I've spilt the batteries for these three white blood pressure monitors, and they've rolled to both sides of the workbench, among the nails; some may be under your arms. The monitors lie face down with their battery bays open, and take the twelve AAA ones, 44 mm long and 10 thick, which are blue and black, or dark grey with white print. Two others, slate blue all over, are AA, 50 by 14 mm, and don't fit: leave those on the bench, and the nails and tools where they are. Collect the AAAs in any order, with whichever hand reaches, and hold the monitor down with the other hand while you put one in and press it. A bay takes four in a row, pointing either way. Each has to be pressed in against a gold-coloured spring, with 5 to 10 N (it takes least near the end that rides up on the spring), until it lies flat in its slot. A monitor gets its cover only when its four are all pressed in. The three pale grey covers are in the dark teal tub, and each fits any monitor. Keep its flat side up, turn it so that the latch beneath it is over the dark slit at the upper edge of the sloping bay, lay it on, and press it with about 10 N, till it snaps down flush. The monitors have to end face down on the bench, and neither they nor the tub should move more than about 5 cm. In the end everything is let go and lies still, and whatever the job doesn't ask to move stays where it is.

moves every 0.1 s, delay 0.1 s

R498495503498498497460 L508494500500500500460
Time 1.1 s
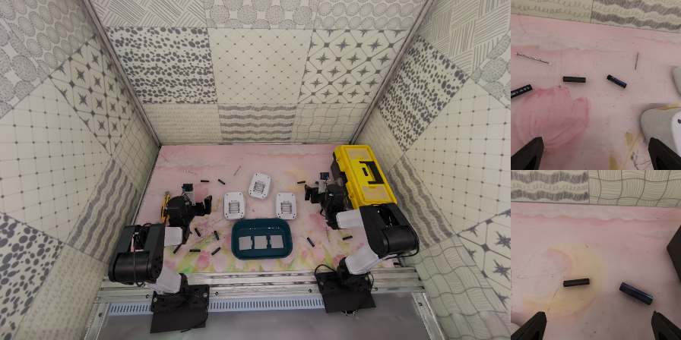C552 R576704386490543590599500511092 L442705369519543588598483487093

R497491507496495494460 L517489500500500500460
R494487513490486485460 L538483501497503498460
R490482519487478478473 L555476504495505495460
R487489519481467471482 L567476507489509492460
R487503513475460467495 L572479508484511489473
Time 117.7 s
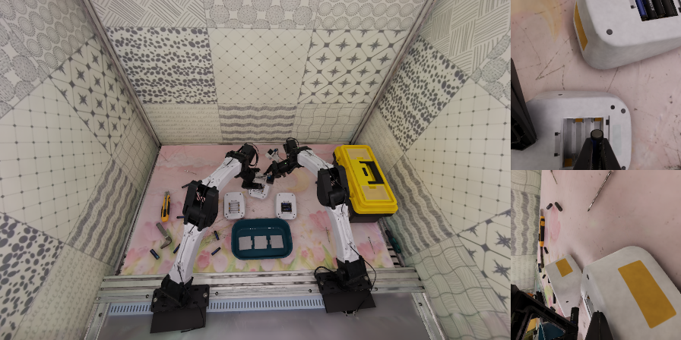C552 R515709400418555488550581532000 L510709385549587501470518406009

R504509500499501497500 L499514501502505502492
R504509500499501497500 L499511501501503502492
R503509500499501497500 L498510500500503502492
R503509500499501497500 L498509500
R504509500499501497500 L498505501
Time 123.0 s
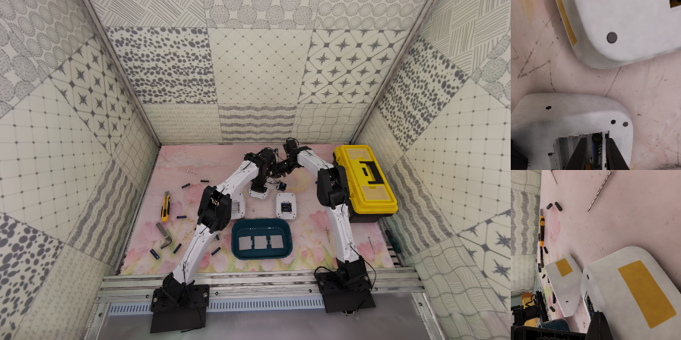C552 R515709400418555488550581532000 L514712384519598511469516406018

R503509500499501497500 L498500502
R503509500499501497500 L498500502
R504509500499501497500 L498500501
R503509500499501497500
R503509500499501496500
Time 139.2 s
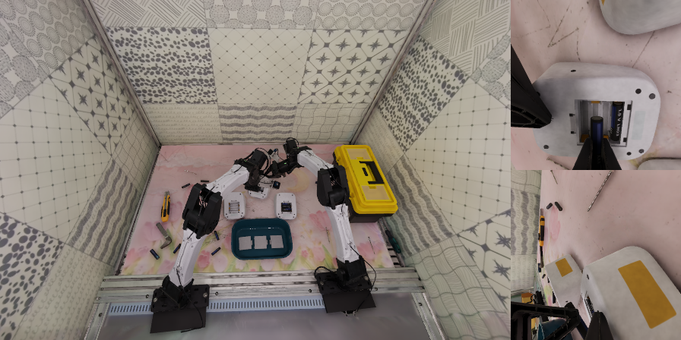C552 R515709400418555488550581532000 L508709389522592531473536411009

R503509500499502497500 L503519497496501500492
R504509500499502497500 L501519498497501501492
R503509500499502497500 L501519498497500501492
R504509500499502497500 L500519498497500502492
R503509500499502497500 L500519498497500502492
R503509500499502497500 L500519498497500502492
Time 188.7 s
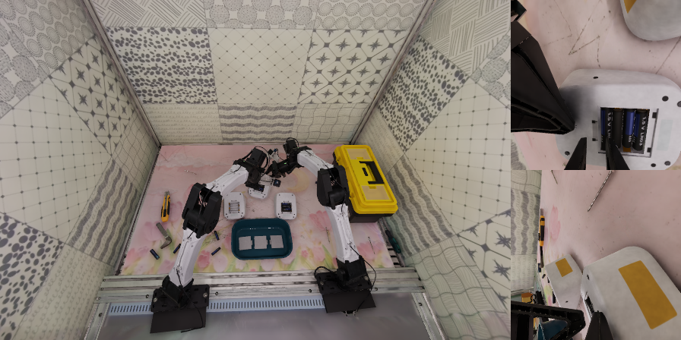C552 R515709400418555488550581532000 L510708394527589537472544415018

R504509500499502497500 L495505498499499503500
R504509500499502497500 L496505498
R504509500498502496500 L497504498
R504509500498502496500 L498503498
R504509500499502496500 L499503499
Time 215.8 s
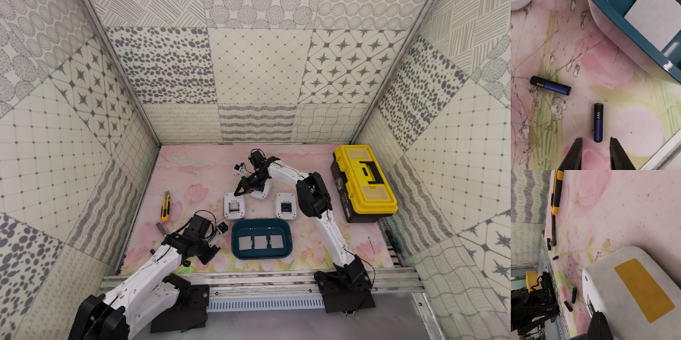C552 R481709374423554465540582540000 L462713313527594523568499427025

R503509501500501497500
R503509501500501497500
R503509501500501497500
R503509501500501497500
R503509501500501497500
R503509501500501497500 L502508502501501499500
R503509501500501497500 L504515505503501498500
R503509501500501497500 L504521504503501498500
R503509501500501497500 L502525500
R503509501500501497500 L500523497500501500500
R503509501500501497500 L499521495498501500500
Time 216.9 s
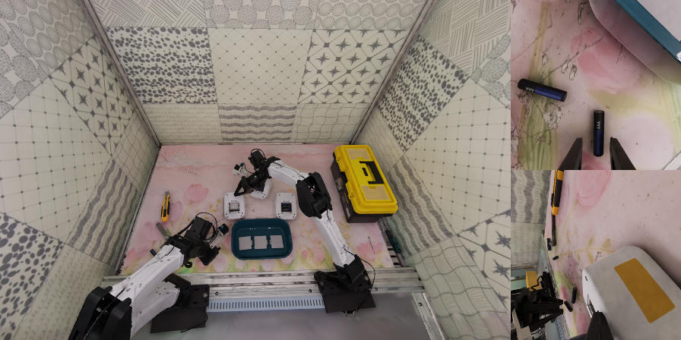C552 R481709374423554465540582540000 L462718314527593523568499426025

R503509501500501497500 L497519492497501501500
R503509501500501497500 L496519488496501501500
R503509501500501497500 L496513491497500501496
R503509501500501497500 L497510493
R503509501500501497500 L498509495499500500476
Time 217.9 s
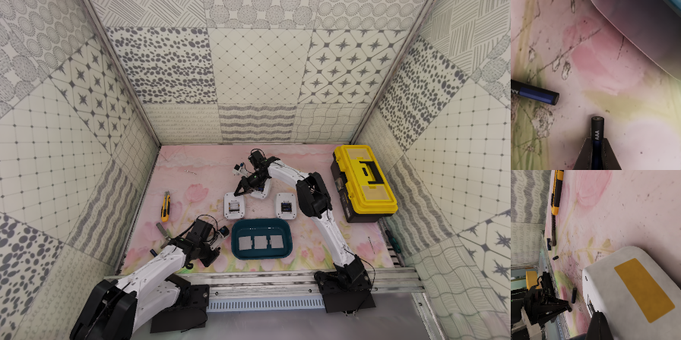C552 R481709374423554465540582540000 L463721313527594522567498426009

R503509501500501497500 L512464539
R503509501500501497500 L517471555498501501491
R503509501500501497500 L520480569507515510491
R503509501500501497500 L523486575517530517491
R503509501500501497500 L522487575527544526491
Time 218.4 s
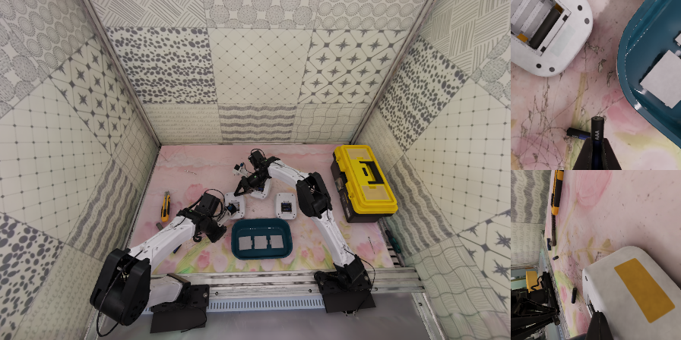C552 R481709374423554465540582540000 L469708334526594522563501422009

R503509501500501497500 L522488576532551532491
R503509501500501497500 L517494564526541527491
R503509501500501497500 L511498554518528521491
R503509501500501497500 L504504534510515513491
R503509501500501497500 L500509518505508509491
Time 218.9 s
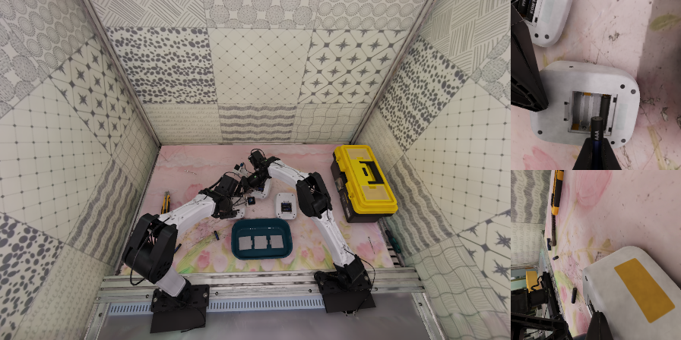C552 R481709374423554465540582540000 L479706358516591537514535408009

R503509501500501497500 L497512506501504506491
R503509501500501497500 L496512502500502505492
R503509501500501497500 L497510502500501503491
R503509501500501497500 L498506503
R503509501500501497500 L498504503
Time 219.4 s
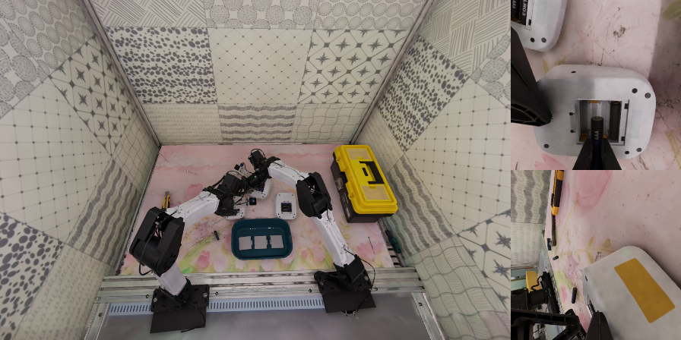C552 R481709374423554465540582540000 L479708360513592537507536407009

R503509501500501497500 L498504502
R503509501500501497500 L498504502
R503509501500501497500 L499504502
R503509501500501497500 L498504501
R503509501500501497500 L498504500
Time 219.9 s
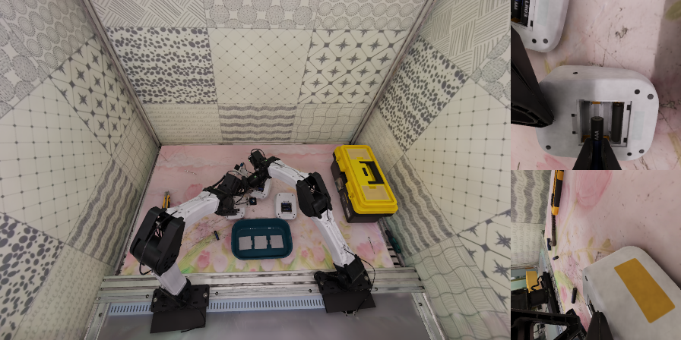C552 R481709374423554465540582540000 L479709361512592538507537407009

R503509501500501497500 L498503499
R503509501500501497500 L499503498
R503509501500501497500 L499503497
R503509501500501497500 L499503498
R503509501500501497500 L499502498
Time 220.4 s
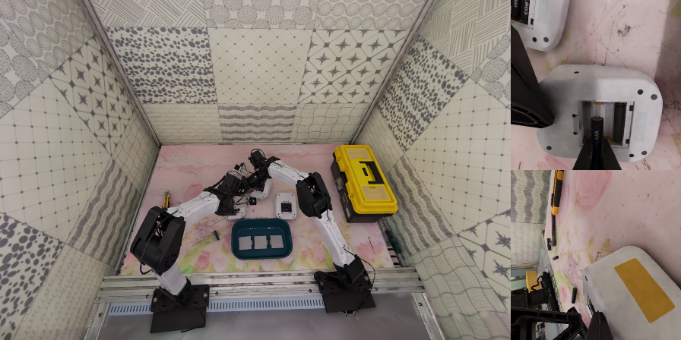C552 R481709374423554465540582540000 L478709361512592538507538408009

R503509501500501497500
R503509501500501497500
R503509501500501497500
R503509501500501497500
R503509501500501497500 L500505499498499500492
R503509501500501497500 L500509498497499501492
R503509501500501497500 L500511498496499501492
R503509501500501497500 L500510498497499501492
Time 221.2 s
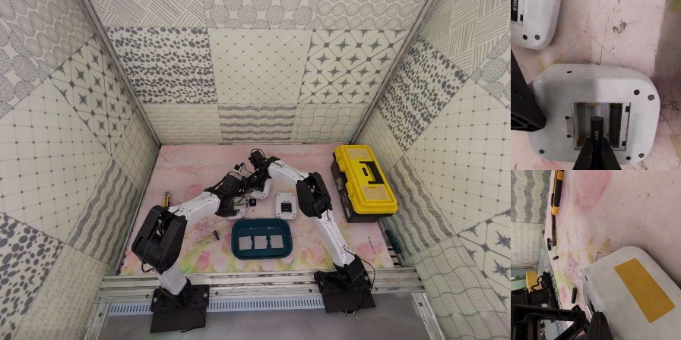C552 R481709374423554465540582540000 L478711361511593536506536407009

R503509501500501497500 L500508499497499500492
R503509501500501497500 L501505499
R503509501500501497500 L501502500
R503509501500501497500
R503509501500501497500 L503499501
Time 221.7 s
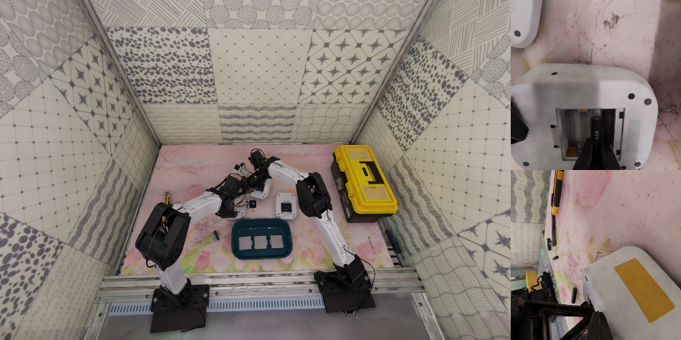C552 R481709374423554465540582540000 L478714360509594534506534406009

R503509501500501497500 L504499501500500498491
R503509501500501497500 L506498501500500497491
R503509501500501497500 L508499502500501495491
R503509501500501497500 L508499502500501496491
R503509501500501497500 L506499501500500496491
R503509501500501497500 L505499500
R503509501500501497500 L504499500
R503509501500501497500 L504499500
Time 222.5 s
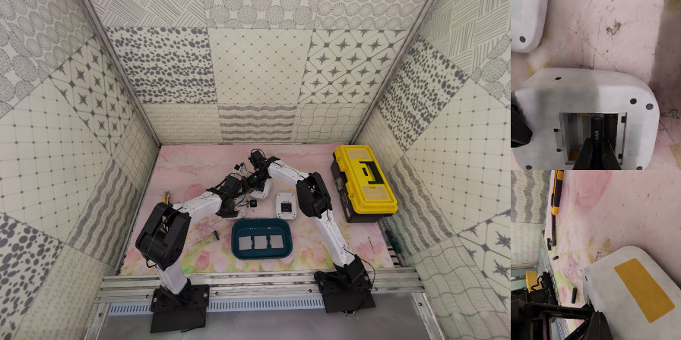C552 R481709374423554465540582540000 L479714361511593534506534406009

R503509501500501497500 L504499500
R503509501500501497500 L503499500
R503509501500501497500 L502500500
R503509501500501497500
R503509501500501497500
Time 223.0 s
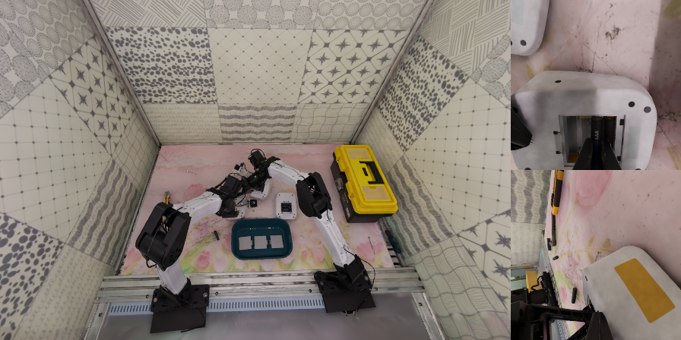C552 R481709374423554465540582540000 L480714360513593534507533406009

R503509501500501497500
R503509501500501497500
R503509501500501497500
R503509501500501497500 L501500500500500500514
R503509501500501497500 L501499500500500500509
R503509501500501497500 L500500500500500500507
R503509501500501497500
R503509501500501497500
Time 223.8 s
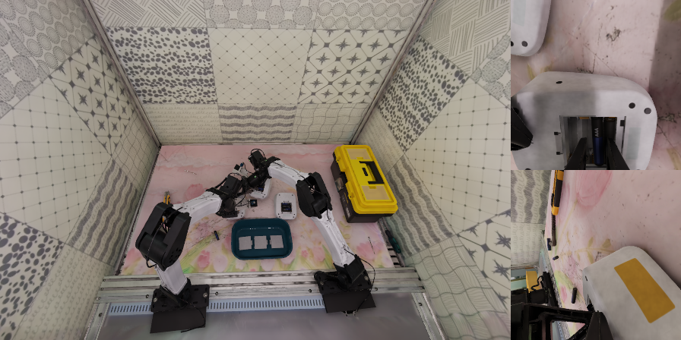C552 R481709374423554465540582540000 L480714360513593534507533406018

R503509501500501497500
R503509501500501497500
R503509501500501497500 L500491502502500499500
R503509501500501497500 L501481503505500498500
R503509501500501497500 L501475504506500497500
R503509501500501497500 L502469505508500496500
R503509501500501497500 L499474503506500498500
R503509501500501497500 L496484500503500501500
R503509501500501497500 L496494498
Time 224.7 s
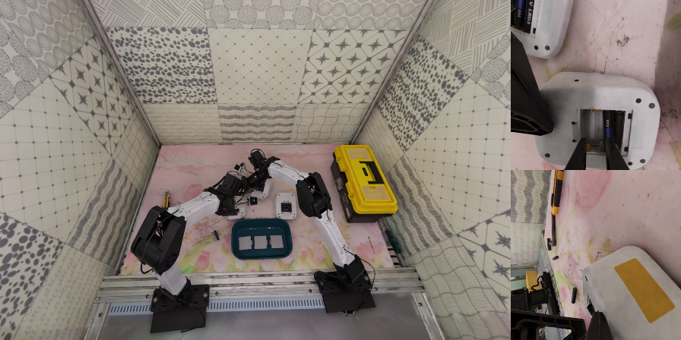C552 R481709374423554465540582540000 L480709361516591538508537408018

R503509501500501497500 L496499497499500502500
R503509501500501497500 L496499498
R503509501500501497500 L495502498499500503500
R503509501500501497500 L496505498498500503500
R503509501500501497500 L496508497497500504500
R503509501500501497500 L496508497497500504500
R503509501500501497500 L496505498498500503500
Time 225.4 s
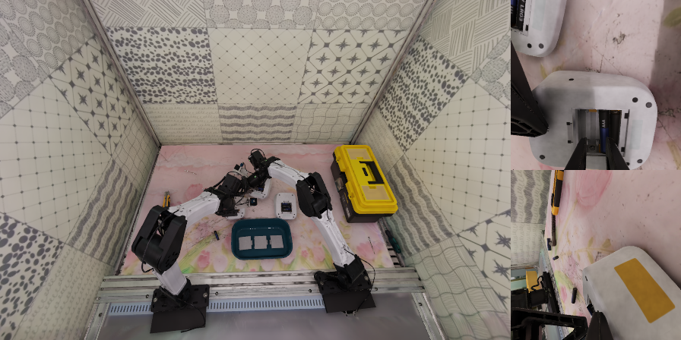C552 R481709374423554465540582540000 L480711361514592536508535407018

R503509501500501497500 L496500500
R503509501500501497500 L496498500
R503509501500501497500 L497498500
R503509501500501497500 L497498500
R503509501500501497500 L498498500
R503509501500501497500 L499498501
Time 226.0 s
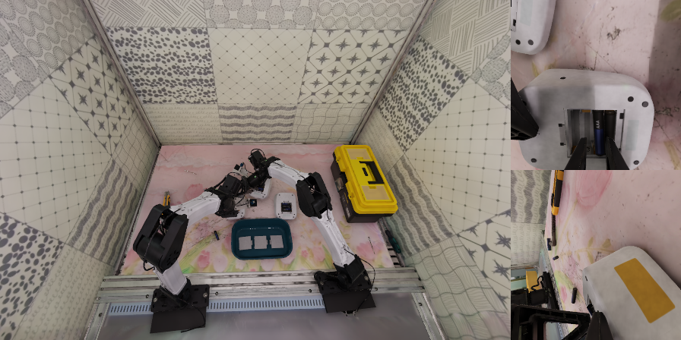C552 R481709374423554465540582540000 L479712360513593535507534406018

R503509501500501497500 L500497502
R503509501500501496500 L500497502
R503509501500501497500 L500498502
R503509501500501497500
R503509501500501497500
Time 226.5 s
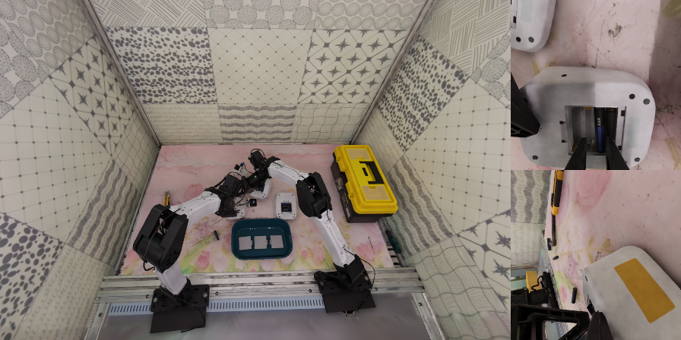C552 R481709374424554465540582540000 L479712360512593535507534406018

R503509501501501497500
R503509501501501497500 L501500500501500500489
R503509501500501497500 L501501501500500500489
R503509501500501497500 L500504500499500500495
R503509501500501497500 L499508500498500501500
R503509501500501497500 L499517497496500502500
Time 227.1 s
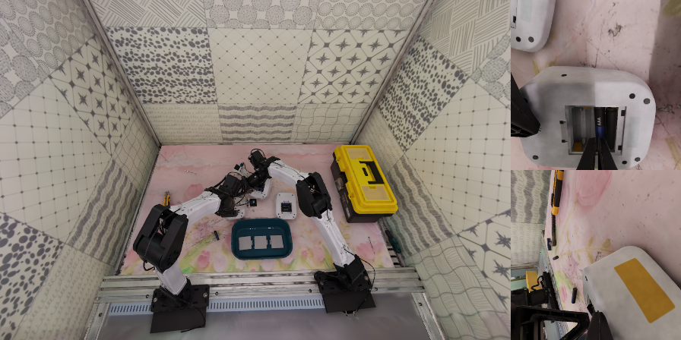C552 R481709374424554465540582540000 L479712360512593535507534406005

R503509501500501497500 L498526495494500503500
R503509501501501497500 L498526494493500503500
R503509501500501497500 L497527493493500503500
R503509501500501497500 L497527490492500503500
R503509501500501497500 L496530489492500504500
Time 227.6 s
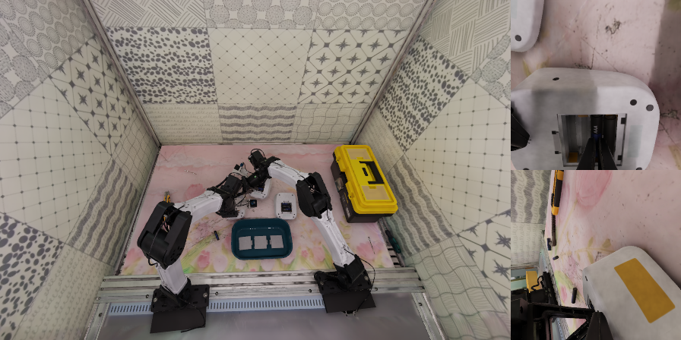C552 R481709374424554465540582540000 L479715361510594533506532406005

R503509501501501497500 L496531488492500504500
R503509501500501497500 L496532488492500504500
R503509501500501497500 L497517492496500501500
R503509501501501497500 L498501497500500499500
R503509501500501497500 L499502496
R503509501500501497500 L500503496
R503509501500501497500 L500503496
R503509501500501497500 L499503496
R503509501500501497500 L499503496
R503509501501501497500 L499503496
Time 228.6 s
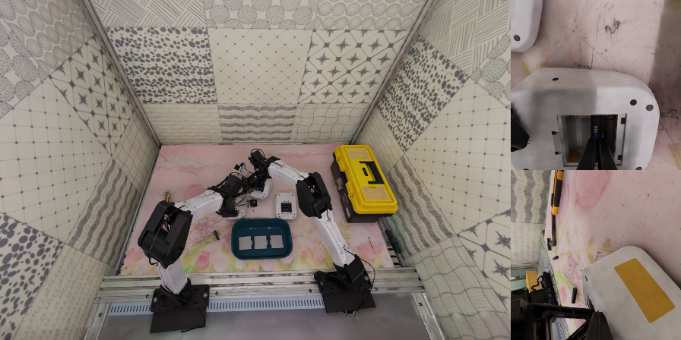C552 R481709374423554465540582540000 L479715361510594532506532405005

R503509501500501497500 L500503496
R503509501500501497500 L500503496
R503509501500501497500 L500503496
R503509501500501497500 L500503496
R503509501500501497500 L499503496
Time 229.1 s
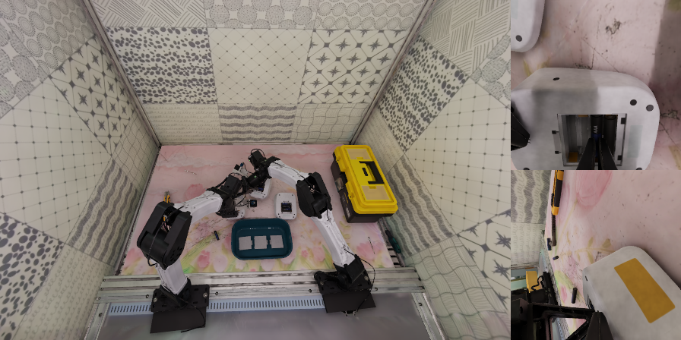C552 R481709374423554465540582540000 L479715360510594533506533406005

R503509501500501497500 L499503496
R503509501500501497500 L499503496
R503509501500501497500 L500495494
R503509501500501497500 L500488492
R503509501500501497500 L498483488498496499500
R503509501500501497500 L494479486498490497500
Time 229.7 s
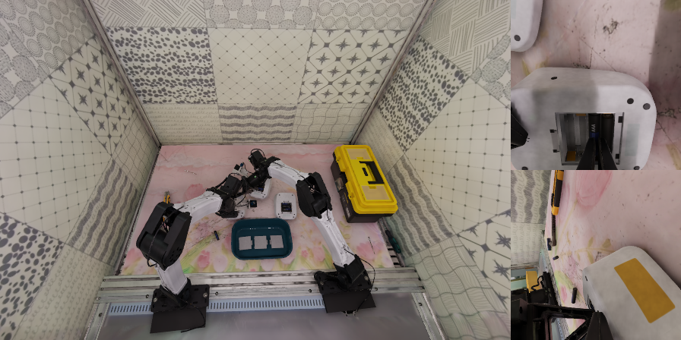C552 R481709374423554465540582540000 L478714359510594532506531405005

R503509501500501497500 L491478486497476492500
R503509501501501497500 L489481484495464488500
R503509501500501497500 L485485481492450485500
R503509501500501497500 L483488478490441483500
R503509501500501497500 L482490478489433482521
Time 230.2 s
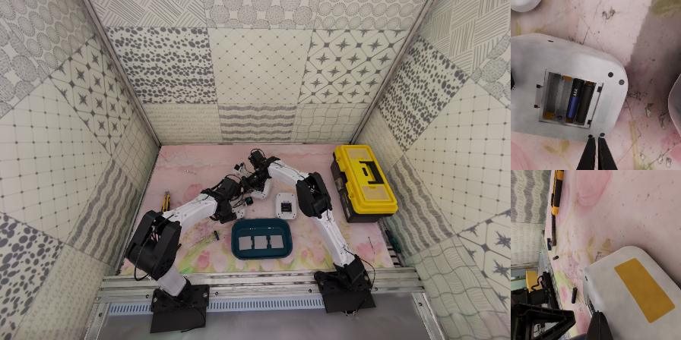C552 R481709374423554465540582540000 L475710351510596527539521410005

R503509501500501497500 L481492478489427482521
R503509501500501497500 L482496479489424483513
R503509501501501497500 L482498480490423484500
R503509501500501497500 L482499484491425486500
R503509501500501497500 L481497487492428487500
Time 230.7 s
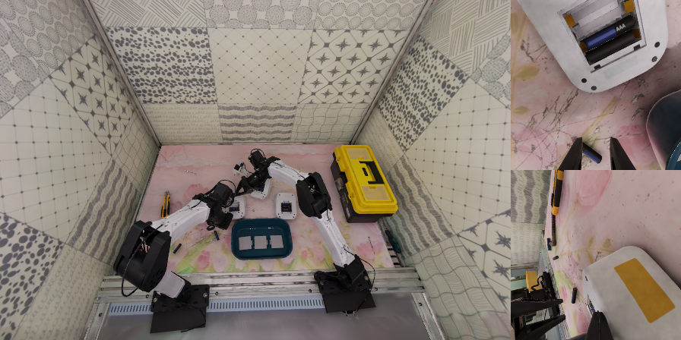C552 R481709374423554465540582540000 L469711339508598518595498470026

R503509501500501497500 L481496491493435490500
R503509501500501497500 L482495492495442492500
R503509501500501497500 L487499496496460496500
R503509501500501497500 L491503498496476500500
R503509501500501497500 L494505501497487502500
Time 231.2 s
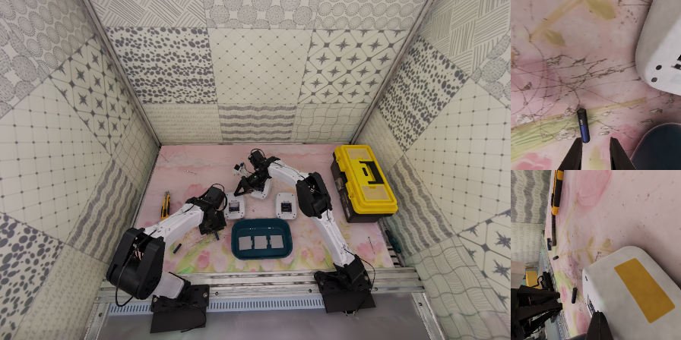C552 R481709374423554465540582540000 L464712334507599513592488536026

R503509501500501497500 L494506502497493503500
R503509501500501497500 L494504503498495503500
R503509501500501497500 L495501504500496503500
R503509501500501497500 L495498505501497502500
R503509501500501497500 L495498506501497502500
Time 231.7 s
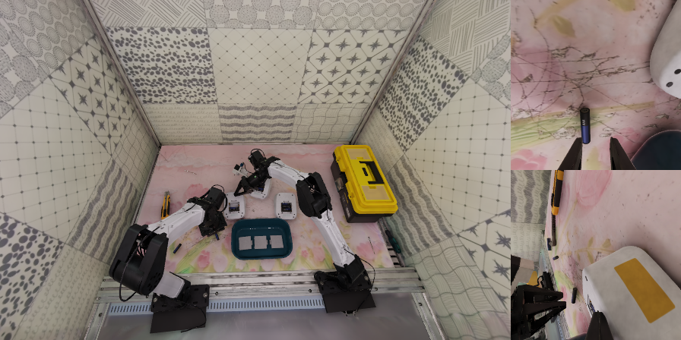C552 R481709374423554465540582540000 L464714333507599510590489543026

R503509501500501497500 L495498506501498503500
R503509501500501497500 L495498506502498503500
R503509501501501497500 L496498506502498503500
R503509501500501497500 L496497506502499502500
R503509501500501497500 L497497505
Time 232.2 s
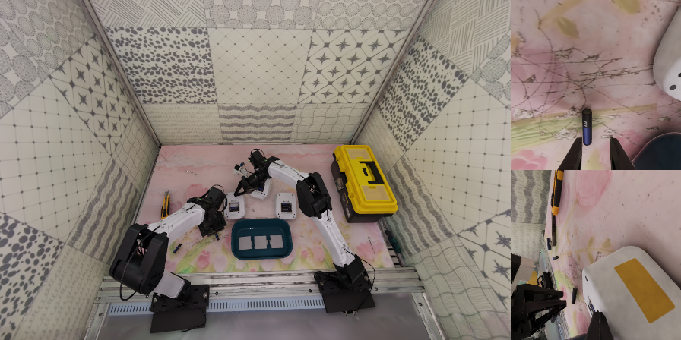C552 R481709374423554465540582540000 L463714333506599509589490544026

R503509501500501497500 L499497504
R503509501500501497500 L500498503
R503509501500501497500
R503509501500501497500
R503509501500501497500
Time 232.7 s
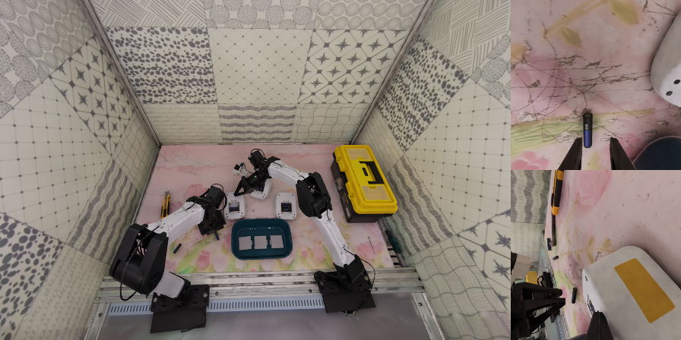C552 R481709374423554465540582540000 L462714334505599511589491545026

R503509501500501497500
R503509501500501497500 L501508500498501501500
R503509501500501497500 L501516500495503502500
R503509501500501497500 L500521497493503503500
R503509501500501497500 L499521495493502503500
R503509501500501497500 L499516495494502502500
R503509501500501497500 L499515496495501502500
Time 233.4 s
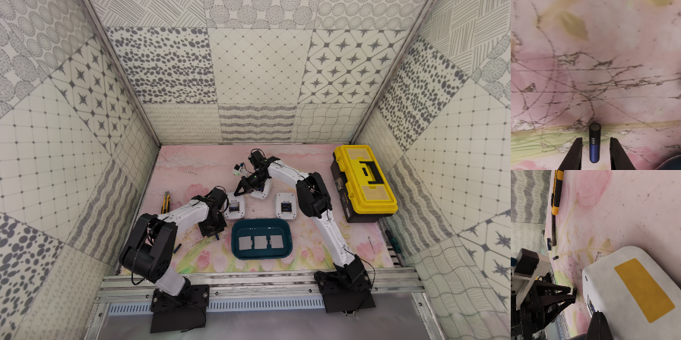C552 R481709374423554465540582540000 L462720332501600502590498544026

R503509501500501497500 L499513496496501501500
R503509501500501497500 L500511496496501501500
R503509501501501497500 L500508497498501501495
R503509501500501497500 L500508497498501501495
R503509501500501497500 L499508495498501501476
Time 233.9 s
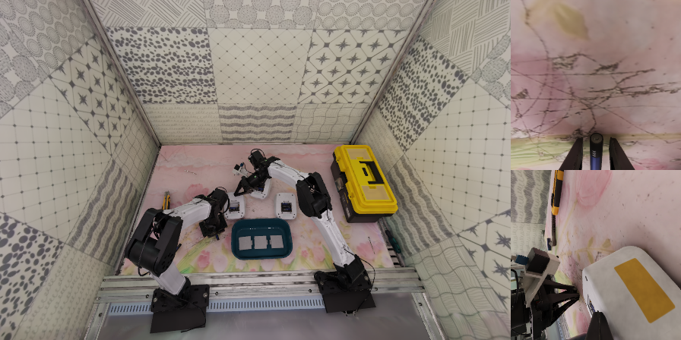C552 R481709374423554465540582540000 L462722332500600498590501544023

R503509501500501497500 L498508494498501501479
R503509501500501497500 L497508493497501501491
R503509501500501497500 L498508493497501501492
R503509501500501497500 L498508493497501501492
R503509501500501497500 L499498497501501500492
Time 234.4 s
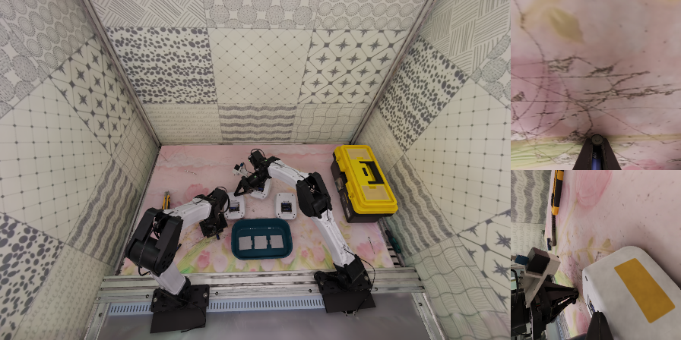C552 R481709374423554465540582540000 L462722333500600499590500544009

R503509501500501497500 L501490501505501498492
R503509501500501497500 L503480504507508497492
R503509501500501497500 L505471507508514496492
R503509501500501497500 L512467517511529495492
R503509501501501497500 L518467524512541494492
R503509501500501497500 L524470532516554494492
R503509501500501497500 L528473534519562494492
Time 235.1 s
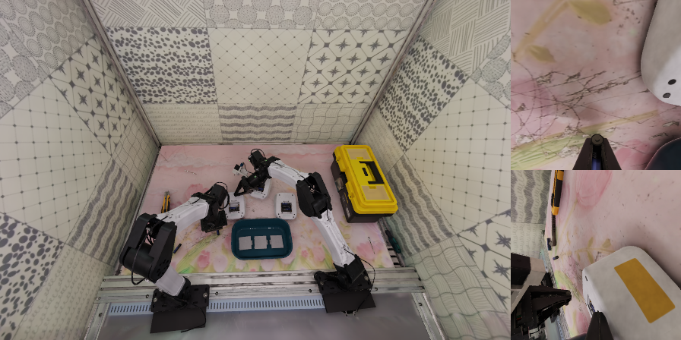C552 R481709374423554465540582540000 L464716337504600507598495519009

R503509501500501497500 L530474536523569496492
R503509501501501497500 L532472539527573497492
R503509501501501497500 L533470542531575500492
R503509501500501497500 L534469542534575501492
R503509501500501497500 L533473541535571503492
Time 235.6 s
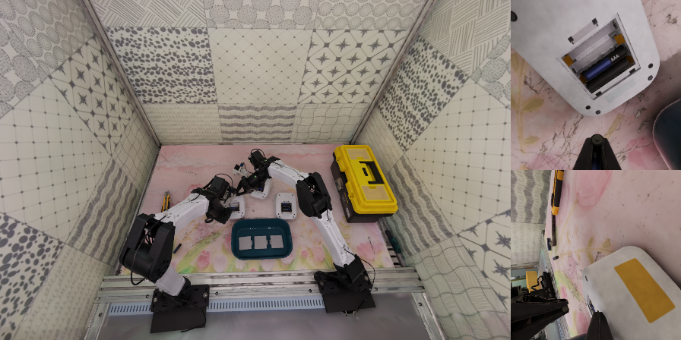C552 R481709374423554465540582540000 L471710348517596521581499441009

R503509501500501497500 L534478540535567504492
R503509501501501497500 L532482537534558505492
R503509501501501497500 L531484535532551504492
R503509501501501497500 L525488526523536501492
R503509501500501497500 L520494517514523499492
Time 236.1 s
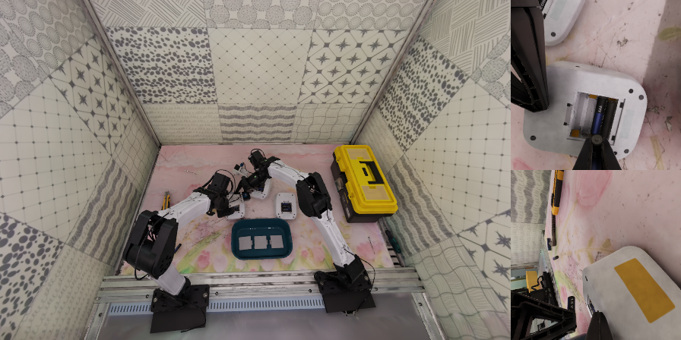C552 R481709374423554465540582540000 L478708360528590534522528407009

R503509501500501497500 L515497509507513498492
R503509501500501497500 L513497506504508497492
R503509501500501497500 L513493506504506495492
R503509501500501497500 L513490506504504494492
R503509501500501497500 L513489506505504494492
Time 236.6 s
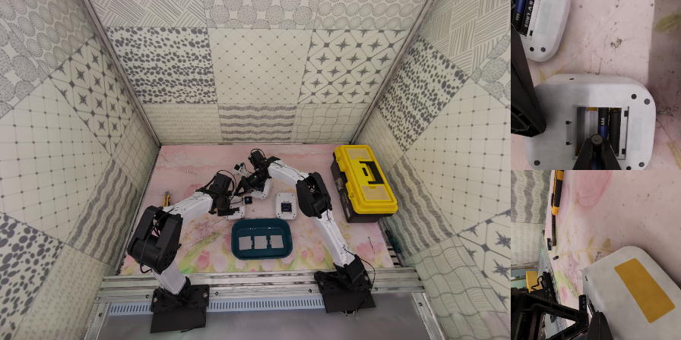C552 R481709374423554465540582540000 L479711361529590533509532406009

R503509501501501497500 L513489506504503494492
R503509501500501497500 L512489506504503494492
R503509501500501497500 L512490505504503494492
R503509501500501497500 L510490505503503495492
R503509501501501497500 L508492504503502496492
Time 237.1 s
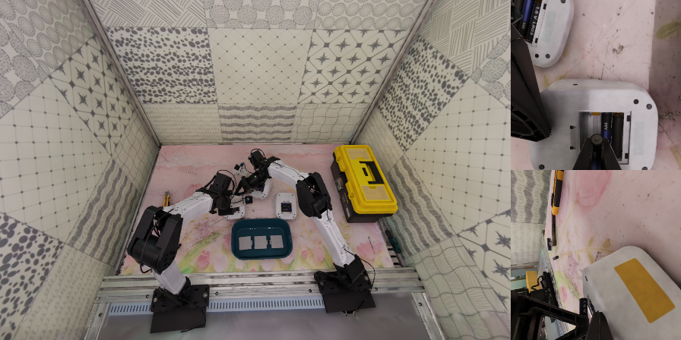C552 R481709374423554465540582540000 L481710362532588534508534406009

R503509501500501497500 L504493502502501498492
R503509501500501497500 L502494502
R503509501500501497500 L501495502
R503509501501501497500 L500495502
R503509501500501497500 L500495502
R503509501500501497500 L499496501
